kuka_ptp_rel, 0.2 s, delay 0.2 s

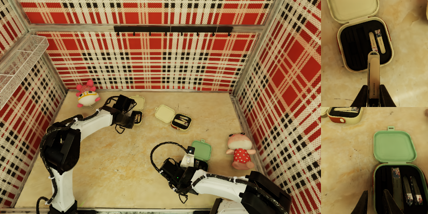R joints 56 74 29 -29 46 67, 219 -192 58, 69 -25 -68, -32 -95 1, 22. L joints -26 116 86 -31 -3 -6, 450 105 71, 45 -16 -88, -32 -95 0, 17. Camera -121 -60 883, 64 0 -76, 0 -100 1

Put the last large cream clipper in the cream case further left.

R: GRIP(21.9)
L: PTP_REL {A1 -0.04, A2 3.00, A3 3.49, A4 -1.38, A5 -0.78, A6 -1.33}
L: GRIP(0.0)
